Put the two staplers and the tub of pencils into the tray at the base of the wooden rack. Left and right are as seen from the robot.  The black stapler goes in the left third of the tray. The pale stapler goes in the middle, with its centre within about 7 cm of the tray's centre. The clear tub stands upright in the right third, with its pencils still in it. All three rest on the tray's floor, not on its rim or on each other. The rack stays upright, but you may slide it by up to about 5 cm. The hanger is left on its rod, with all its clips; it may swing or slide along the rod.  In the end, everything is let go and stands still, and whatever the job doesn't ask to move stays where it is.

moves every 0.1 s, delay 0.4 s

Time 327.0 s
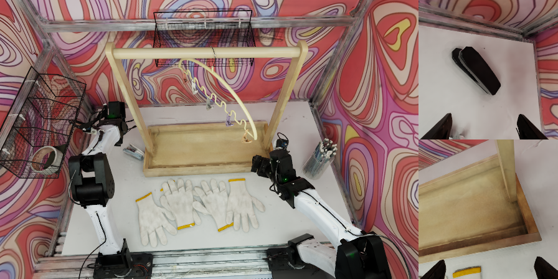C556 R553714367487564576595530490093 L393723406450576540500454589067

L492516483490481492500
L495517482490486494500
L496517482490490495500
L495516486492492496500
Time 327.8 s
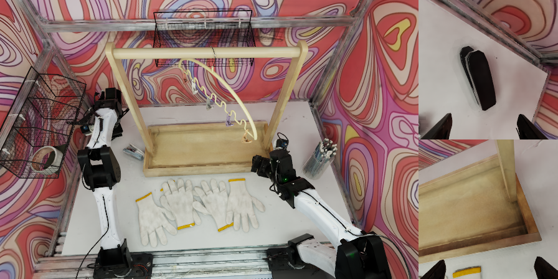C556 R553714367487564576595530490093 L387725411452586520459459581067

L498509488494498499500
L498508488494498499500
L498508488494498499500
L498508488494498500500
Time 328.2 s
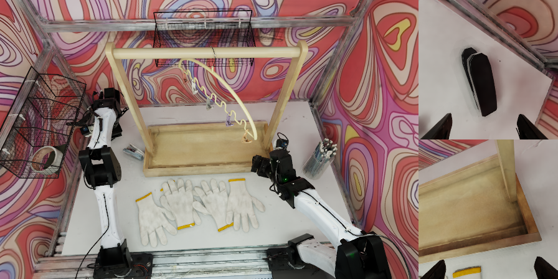C556 R553714367487564576595530490093 L386727412453587517455460580067

L497508489494499500500
L497507489494499500500
L497507489494499500500
L497508489494498500500
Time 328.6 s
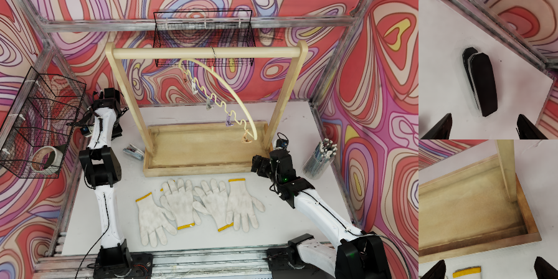C556 R553714367487564576595530490093 L386728411454587517455461580067

L497508489494498500500
L497507489494499500500
L497507489494499500500
L497507489494499500500
L497507489494499500500
L497507489494498500500
L497507489494498500500
L497507489494499500500
L497507490494499500500
L497508490494499500500
L497508490495499500500
L497508490495499500500
L497508490494499500500
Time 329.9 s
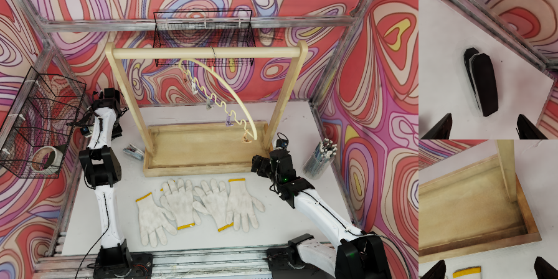C556 R553714367487564576595530490093 L386727411454587516454461580067

L497506490495499500500
L497505491495499500500
L497505491495499500500
L491514494495498500500
L486523497495498500500
L486523497495498500500
L486526497495498500500
L488523498495499500500
L489520500496500500500
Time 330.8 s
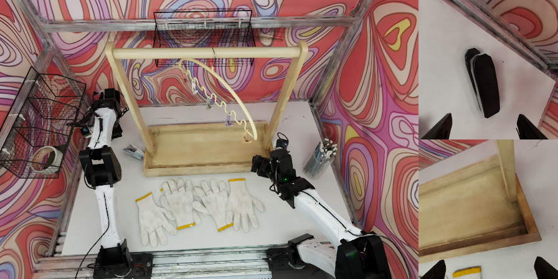C556 R553714367487564576595530490093 L386729411454587515454462580067

L490519499496500500500
L491516497496500500500
L492514496496500500500
L492514496496501500500
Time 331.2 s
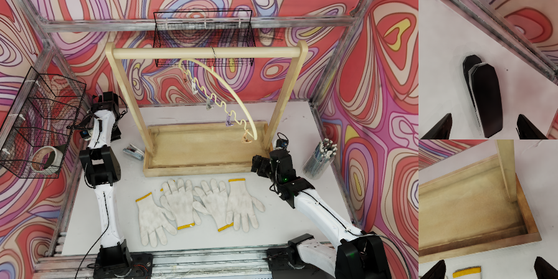C556 R553714367487564576595530490093 L382735412454588513452463580067

L493515496495501500500
L492517496495500500500
L492519495494500500500
L494516493494500500500
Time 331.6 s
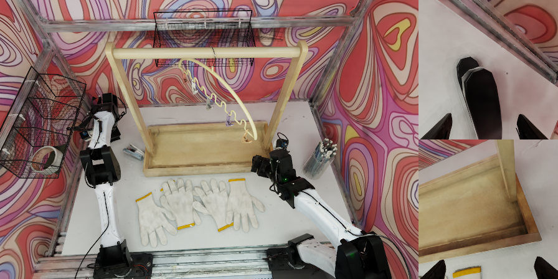C556 R553714367487564576595530490093 L380738413454588514452462579067

L495511492495500500500
L496507492495500500500
L496507492495500500500
L497507491495500500500
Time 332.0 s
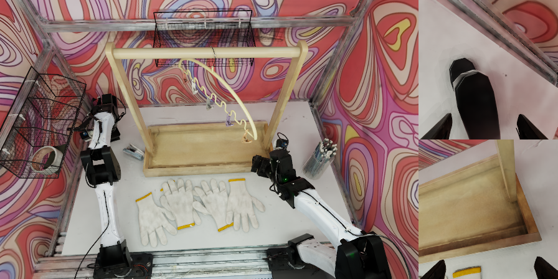C556 R553714367487564576595530490093 L379741414454588514452462579067

L496507492495500500500
L496507491495500500500
L497507491495500500500
L497507491495500500500
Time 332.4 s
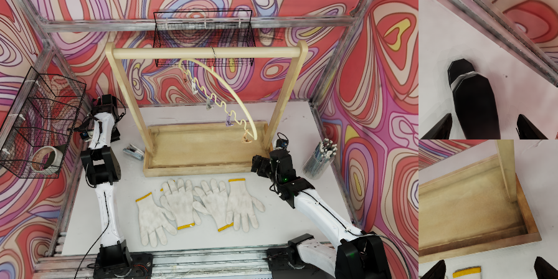C556 R553714367487564576595530490093 L379741415454587514452462579067

L497508491494500500500
L497508490494500500500
L497507491494500500500
L497508490494500500500
L497508490494500500500
L497509489494500500500
L497509489494500500500
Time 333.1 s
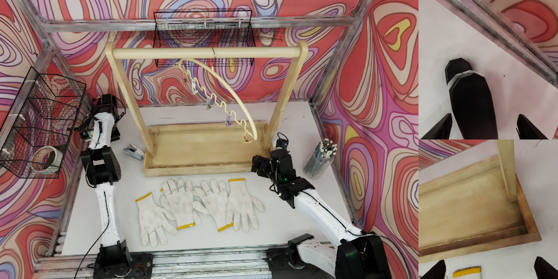C556 R553714367487564576595530490093 L379740415454587515452461579067

L497509489494500500500
L497509489494500500500
L497508489494500500500
L497508489494500500500
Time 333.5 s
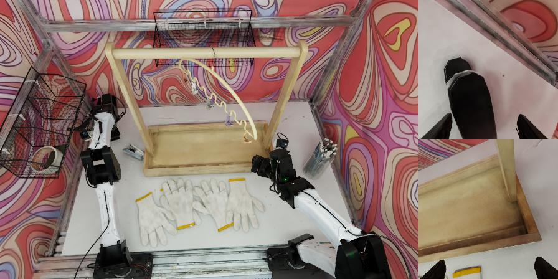C556 R553714367487564576595530490093 L379740415454587515452461579067

L497508489494500500500
L497508489494500500500
L497508489494500500500
L497507490494500500500
L498506491495500500500
L499505494496500500500
L499504496
L499504497
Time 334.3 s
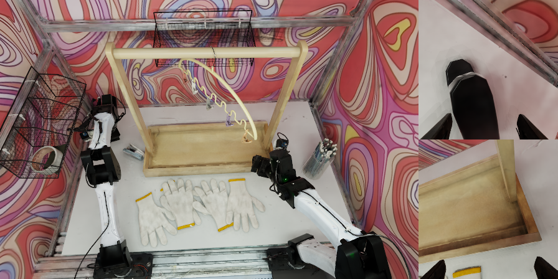C556 R553714367487564576595530490093 L378741415454588514452462579067

L499503498
L499503498
L499503498
L499503498499500500460
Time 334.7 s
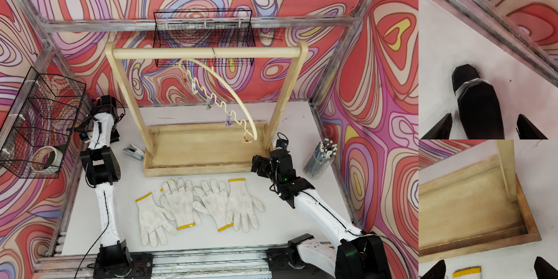C556 R553714367487564576595530490093 L378742413454588512452464580067

L499503498499500500460
L499503498499500500460
L500503497498500500464
L500503497498500500465
L500503497498500500465
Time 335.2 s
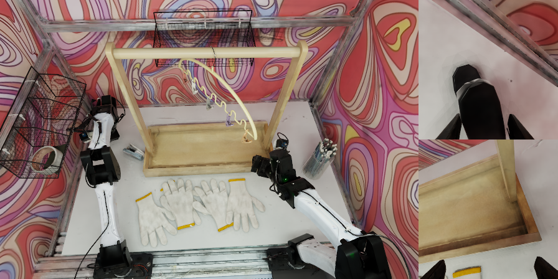C556 R553714367487564576595530490093 L378742413454588512452464580037

L500503497
L500503497
L500503497
L500502497
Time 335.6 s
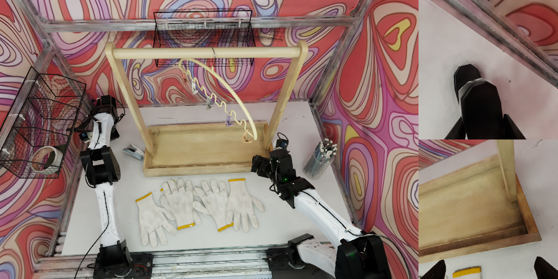C556 R553714367487564576595530490093 L378742413454588512452464580037

L500502497
L500502497
L500502497
L500502497
L500502497
L500502497
L500502498
L500502498
L500502499
L500503499
L500503499
L500502499
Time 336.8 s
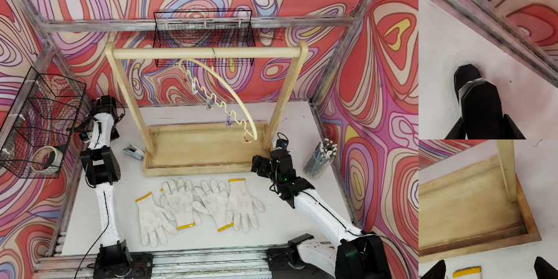C556 R553714367487564576595530490093 L378742413454588512452464580036

L500502499
L500503499
L500503499
L500503499
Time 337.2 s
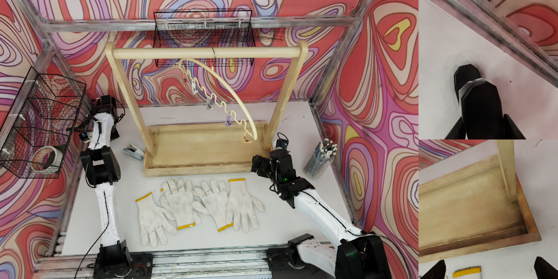C556 R553714367487564576595530490093 L378742413454588512452464580036

L500503499
L500503499
L500502499
L500503499
L500503499
L502493497500501500490
L504484495500502501490
L508478492501505502490
L512472488502508502490
L516467486504511503490
L518462490509513505490
L524458495514516505490
L528454498517518506490
L530451500520520506490
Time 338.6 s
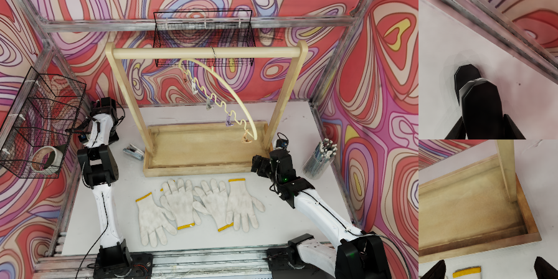C556 R553714367487564576595530490093 L379741406455589508456470584036

L530451500521522505490
L524455505520518504490
L525458503518518503490
L528460500516519502490
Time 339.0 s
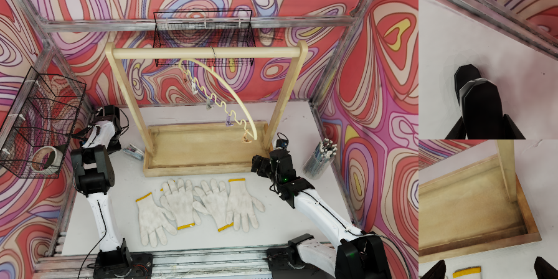C556 R553714367487564576595530490093 L388738395454588514470470591036

L529463494514519501490
L531460492513520500490
L532459492512521499490
L532462490510520498490
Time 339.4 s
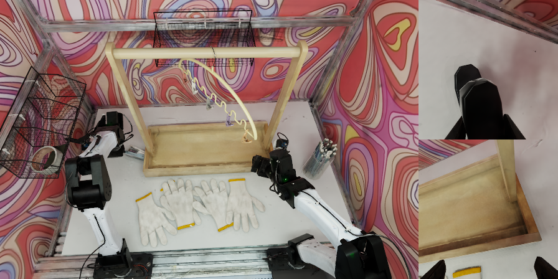C556 R553714367487564576595530490093 L395733388456586527487464592036

L536464489508520498490
L539467488506520498490
L540469485504520498490
L543472485503519499490
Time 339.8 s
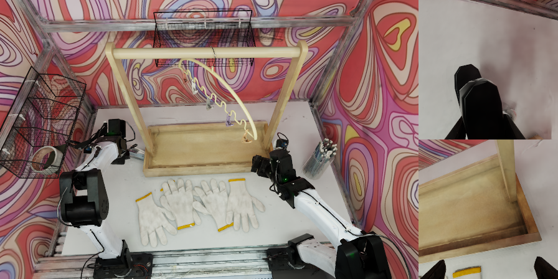C556 R553714367487564576595530490093 L402728381462586535502463593036

L545474487503518500490
L547476488503517500490
L536479492503513500490
L535479495504511500490
